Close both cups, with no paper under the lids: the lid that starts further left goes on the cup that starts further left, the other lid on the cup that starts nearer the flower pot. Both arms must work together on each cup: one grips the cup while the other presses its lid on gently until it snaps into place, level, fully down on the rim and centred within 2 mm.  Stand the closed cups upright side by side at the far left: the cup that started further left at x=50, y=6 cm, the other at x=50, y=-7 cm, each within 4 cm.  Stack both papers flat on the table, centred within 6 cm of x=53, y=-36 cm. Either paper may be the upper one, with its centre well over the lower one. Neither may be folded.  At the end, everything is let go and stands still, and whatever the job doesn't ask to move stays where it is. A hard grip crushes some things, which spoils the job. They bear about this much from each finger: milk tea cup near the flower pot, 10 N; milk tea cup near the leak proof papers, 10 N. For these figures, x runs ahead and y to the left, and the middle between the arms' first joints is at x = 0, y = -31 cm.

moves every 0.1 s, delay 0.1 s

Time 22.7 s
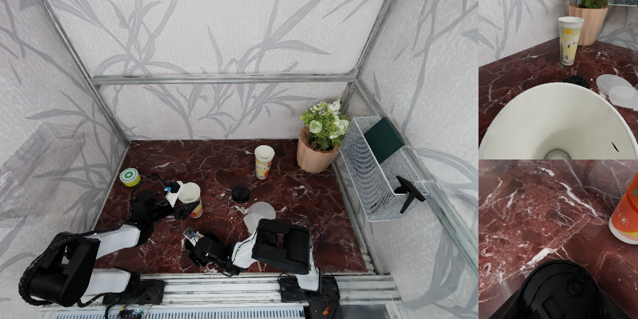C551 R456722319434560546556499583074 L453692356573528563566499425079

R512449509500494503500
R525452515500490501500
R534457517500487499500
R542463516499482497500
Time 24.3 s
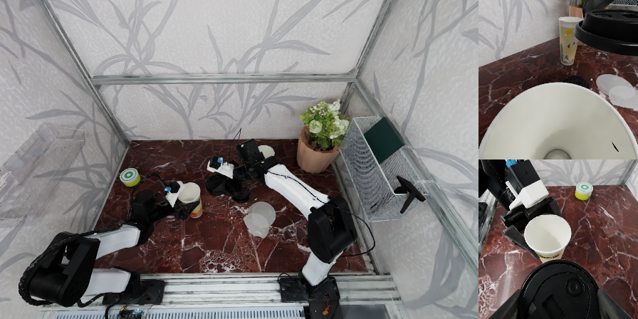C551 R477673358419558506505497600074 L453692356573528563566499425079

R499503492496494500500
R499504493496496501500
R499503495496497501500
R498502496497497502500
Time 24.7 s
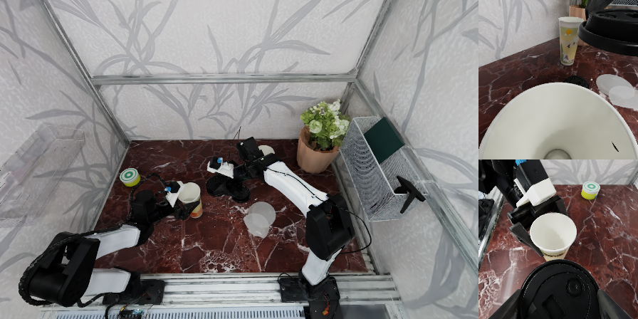C551 R477673357420559502501498600074 L453692356573528563566499425079

R499502496497497502500
R499501497497498501500
hold
hold
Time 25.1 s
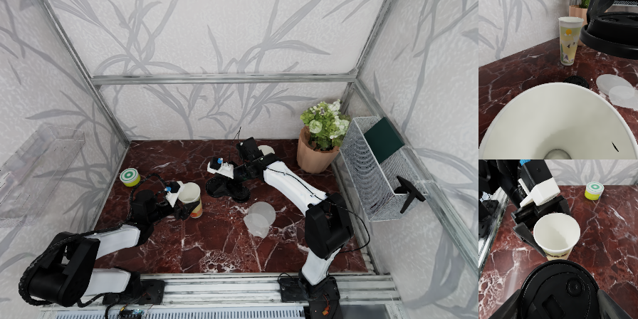C551 R477674356419559499499500600074 L453692356573528563566499425079

hold
hold
hold
hold
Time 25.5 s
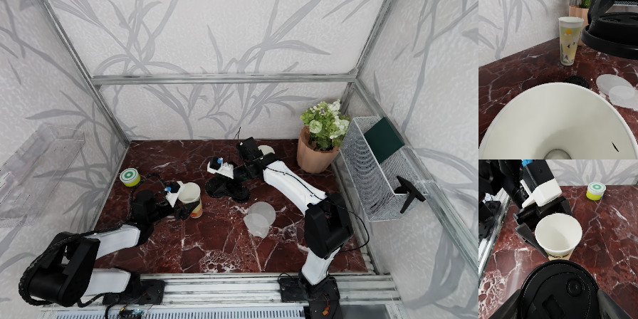C551 R477674355419558498498501600074 L453692356573528563566499425079

R495500501
R490501501
R478501500
R466502499
R456502499
R454502501502503500500
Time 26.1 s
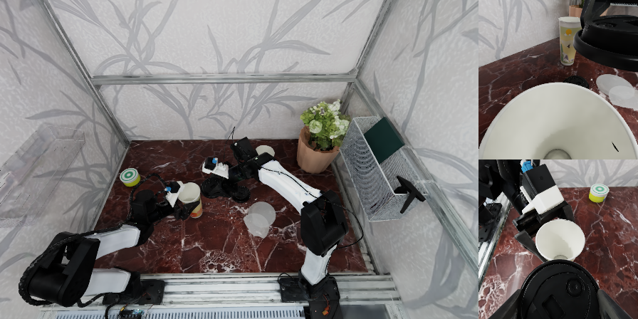C551 R471674354419558495496503600074 L453692356573528563566499425079

R468501505502504500500
R472501507502505500500
R474500507503505500500
R473500506503504500500
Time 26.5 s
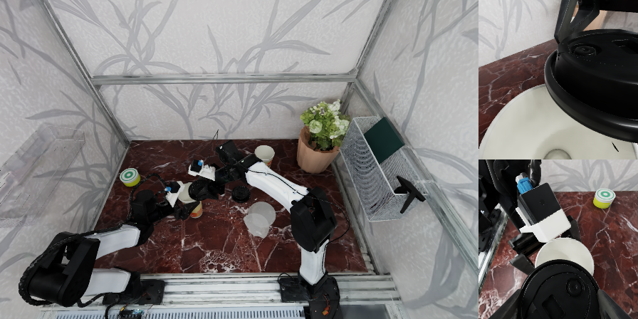C551 R460675353419558495496503600074 L453692356573528563566499425079

R474502504502503500500
R478502505502504500500
R482502506502504500500
R485502504503504500500
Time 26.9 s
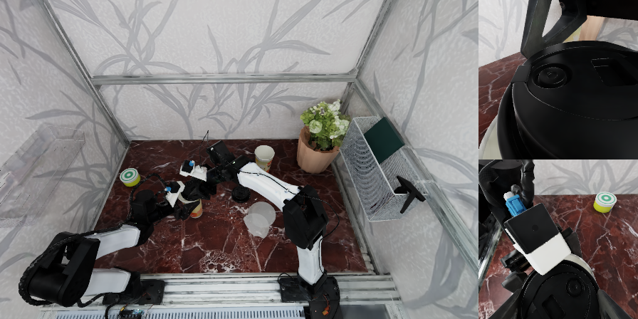C551 R454676353419559495496503600074 L453692356573528563566499425079

R486501504503503500500
R489500504503503501500
R491502505502503501500
R493505505502503501500
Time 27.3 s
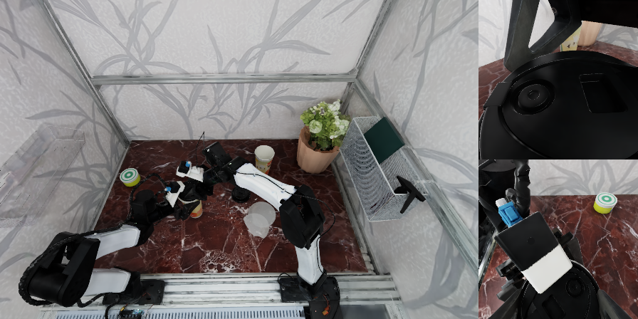C551 R451677353419559496497503600074 L453692356573528563566499425079

R493508504502503500500
R494509503502502500500
R495509502
R496508501
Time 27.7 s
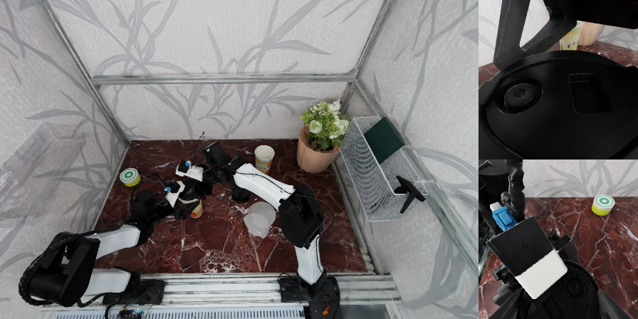C551 R450676354418558497497502600074 L453692356573528563566499425079

R496508500
R496508500
R496508500
R497508500
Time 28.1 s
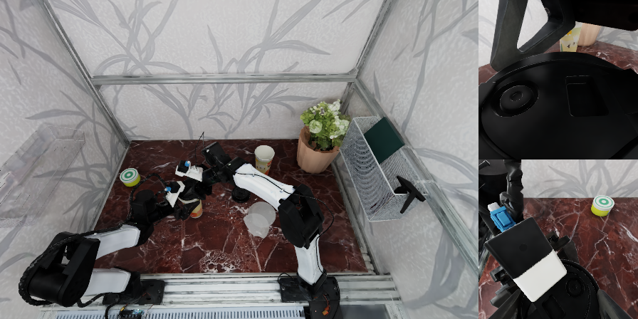C551 R450677354418557497497501600074 L453692356573528563566499425079

R499505501
R500502502
hold
hold
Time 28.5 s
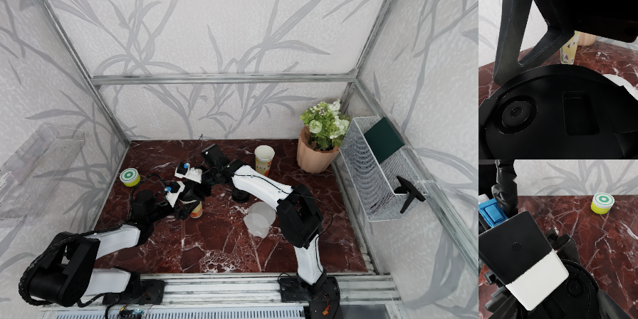C551 R449679354419558498498501600074 L453692356573528563566499425079

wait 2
R500502500 L500503501
R500504499 L500505501
R500507500 L500505500
R500509499 L500506500
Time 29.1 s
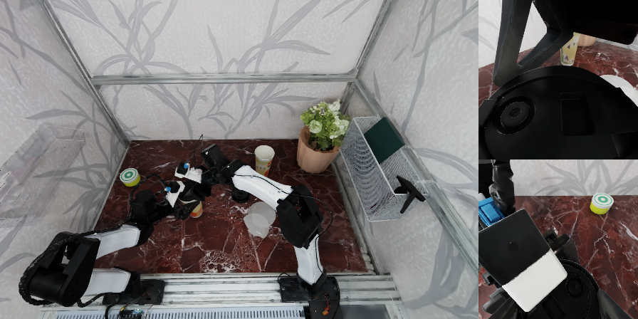C551 R449679354419558499499500600074 L453692356573527563566499425079

R500510500 L500506500
R500511500 L500505500
R500512500 L500504500
R500513500
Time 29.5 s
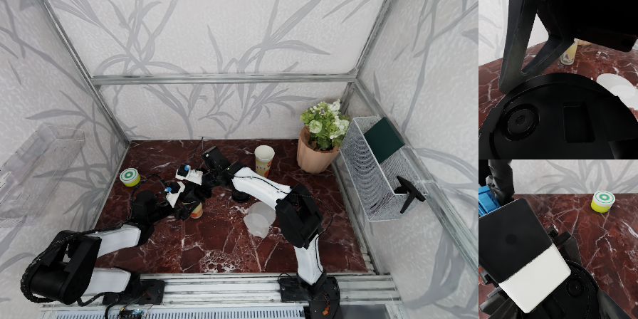C551 R449681354418558499499500600074 L453693356573528563566499425079

R500514501
R501517500
R502516500
R502516500499501497500
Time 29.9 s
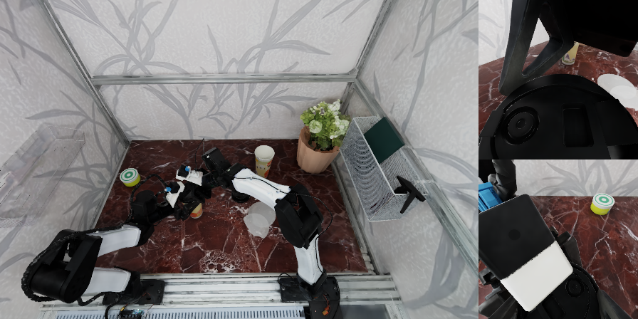C551 R449682354417556499498499600074 L453693356572527563566498425079

R502516499498501496500
R502516499498501496500 L501501499
R502516499498501496500 L501501499
R503516499498501496500 L501501499
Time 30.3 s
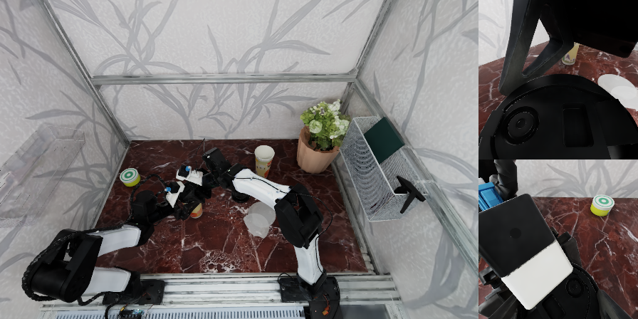C551 R448682355417555499498499600074 L453693356572527564566498425079

R502516499498501496500 L501501498
R502515499498501496500 L501500499
R502515498498501496500
R502515498498501496500 L501500498
R502515498498501496500 L501500499
R502515499498501496500 L501500499
R502515498498501496500
R502515498498501496500
R502508498498501496500
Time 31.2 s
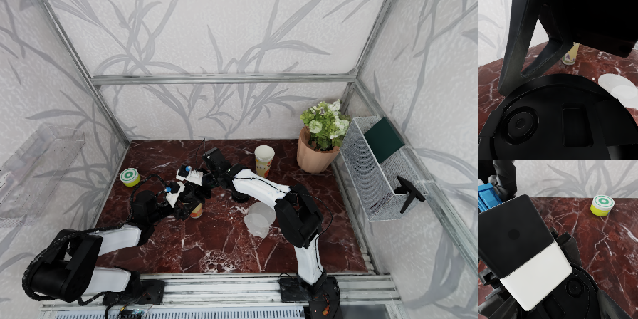C551 R448682354417555499498499600074 L453694356572527564566499425079

R503502499498501496500
R502502499498501496514
R502502499498501496511
R502502499499501497506
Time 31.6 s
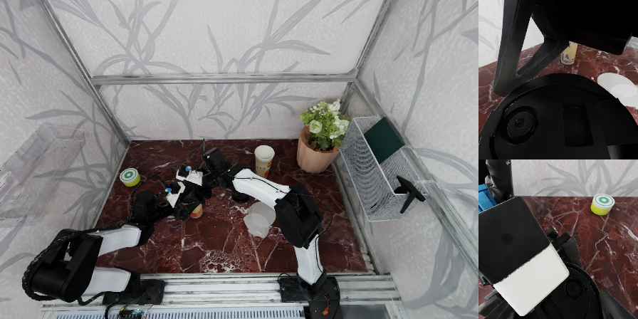C551 R449682354417556499498499600082 L454694356573527562565501424079

R502502499499500497500 L498500502498497498500
R502501500 L497500502498497498500
R502501500 L497500502498497498500
R502497500 L497500502498497499500
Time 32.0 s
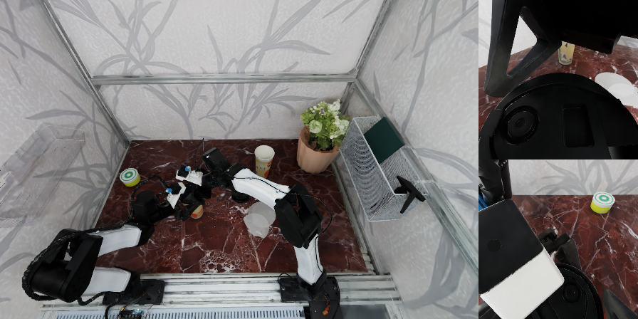C551 R449682354418557499499500600085 L454694355574527562564500423079

R502493499 L497500502
R502485499500500499505 L497500502
R501477499500500500505 L497500502
R508472500501499501507 L498501502
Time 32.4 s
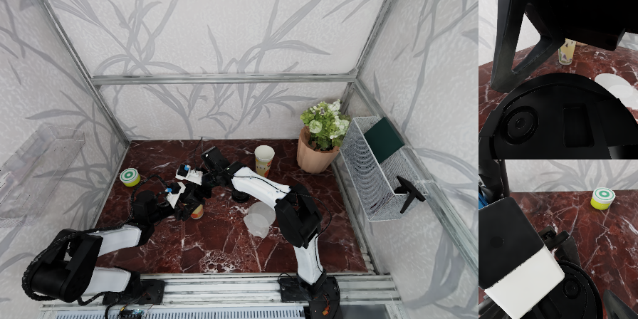C551 R449682355420560499500502600088 L454693355574527562565498424079

R515469500501499502500 L498501502
R529473500501499503500 L498501502
R539470500502498504500
R546468500503498506500 L499499501
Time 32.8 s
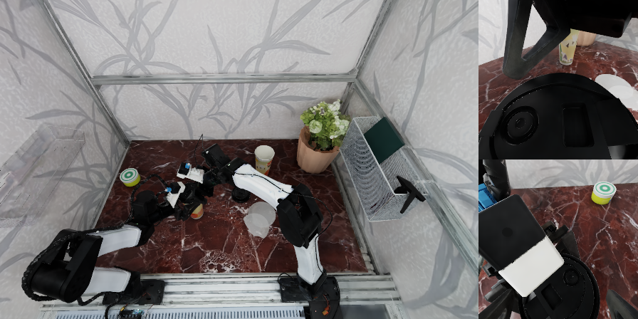C551 R453681355422563498501504600093 L454693356573527562565497424079

R543469496504496507500 L499498500
R536475492503495506500 L499497500
R522479491502495506500 L500497500
R518481491502495506500 L501496501
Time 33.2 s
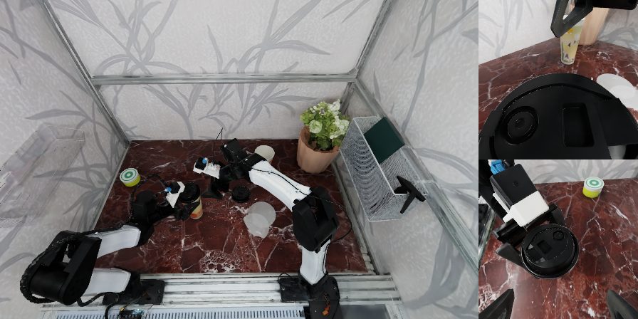C551 R467677358422563501503503600093 L453693356572528563566497425079

R516481491502495506500 L501495501
R517480491503496506500 L501494501
R516478493503496507500 L501493501
R514478494503497507500 L501493502
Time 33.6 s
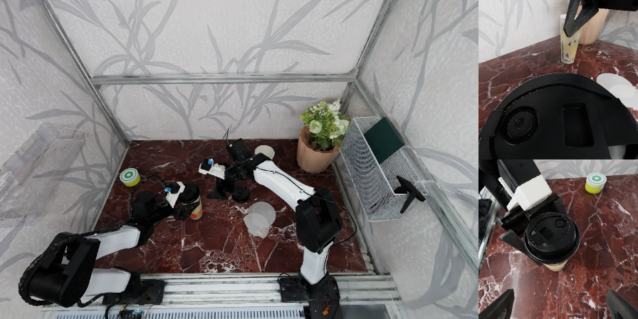C551 R471678357422563499502503600093 L453693355572529563566497425079

R511478493503496507500 L502492503
R511480493503496506500 L502491503
R511480492503496506500 L502490503
R511479493502497506500 L502490503503501499500
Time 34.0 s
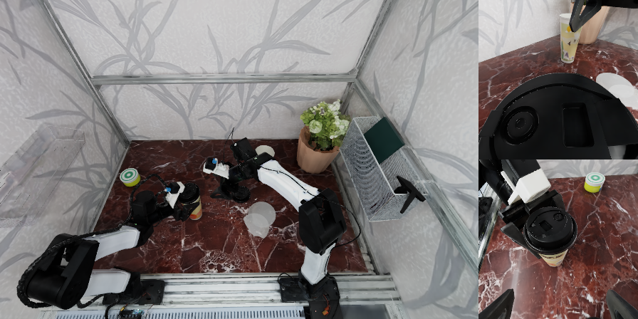C551 R474678357422563499501503600093 L453693355572529563567497425079

R508479492502497506500 L502489504503501499500
R505479492502497506500 L502490504503501499500
R503479492503497506500 L502490504503501499500
R502479493503497506500 L502489504504501499500
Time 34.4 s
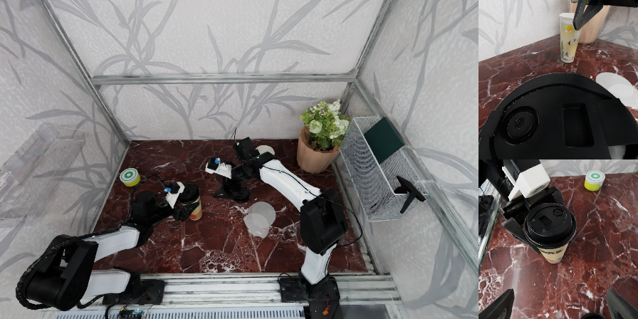C551 R476678357422563499501503600093 L453693355572530563567497425079

R502479493503497507500 L502489504504501499500
R502479493503497507500 L502490504503501500500
R502482494502498506500 L502492503503501500500
R500487497502498504500 L502496501
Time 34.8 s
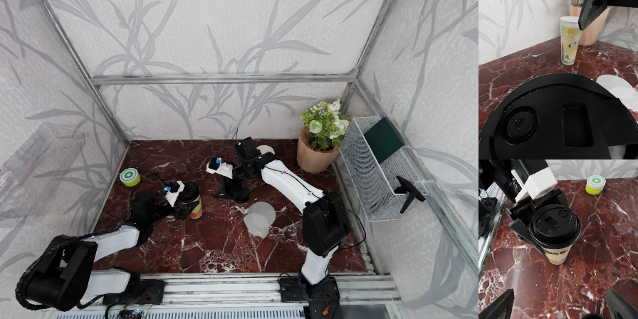C551 R477676356421561498500503600093 L453692356572528563567497425079

R499496500
R499501501
R500502502
R500503503
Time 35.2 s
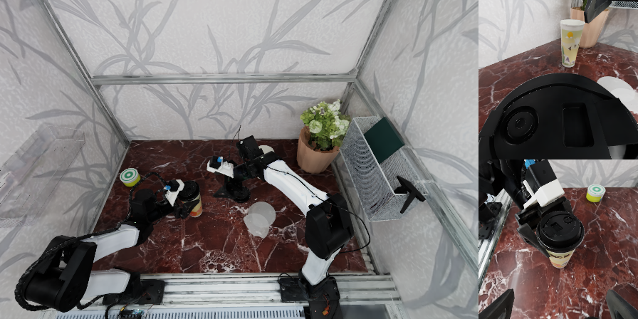C551 R477672355419558498498501600093 L453691356572527564566499425079

R500503503
R499503502
R499503502
R499503502
R499503502
R499502502
R499502501
hold
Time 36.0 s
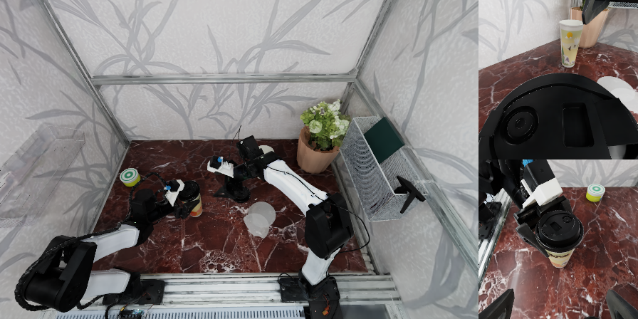C551 R477672355419558498498501600093 L453690356572527564566499425079

hold
L500502499
R496499500500501500495 L500502499
R492499500500501500495 L500502499
R482497499500501500492 L499502499
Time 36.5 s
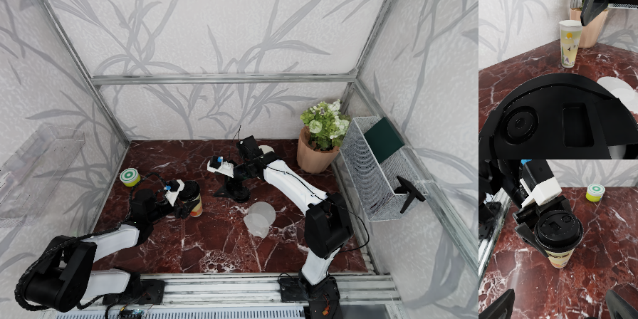C551 R477672356419558498498501600090 L454690356572527563566499425079

R472496497500501499492 L499502499
R465495496500501499492 L499502499
R465496497500502500492 L499502500
R477497500500503500492
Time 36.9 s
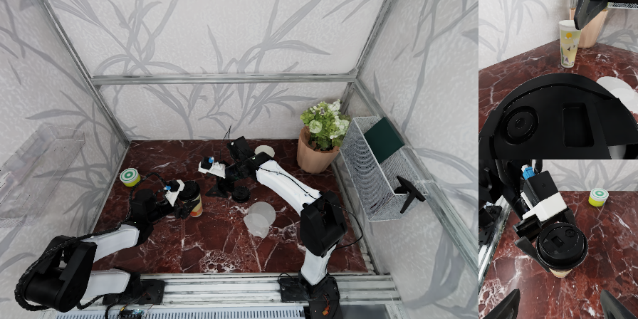C551 R468671354419558497496501600080 L454690356573527563566499425079

R480500502500503499492
R481500503500503499492
R482499502501503500492
R483501501500502500492
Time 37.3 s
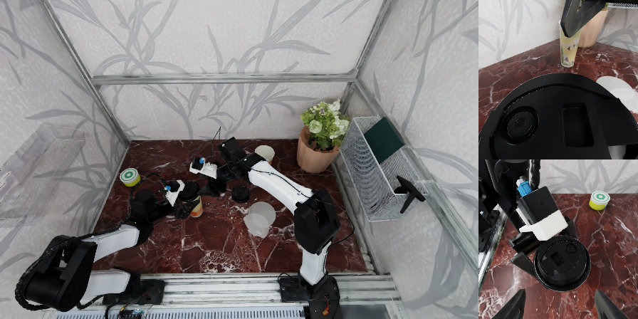C551 R462672354419558497497501600068 L454691356573527563566499425079

R486501501500502500492
R487501503500502500492
R487501501501502500492
R489499501501502500492
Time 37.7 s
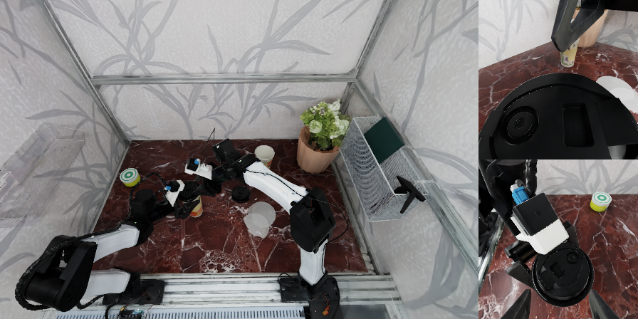C551 R458673354419558497497502600057 L454691356573527563566499425079

R489498501501502500492
R489498502501502500492
R489499502501501500492
R492499501501501500492
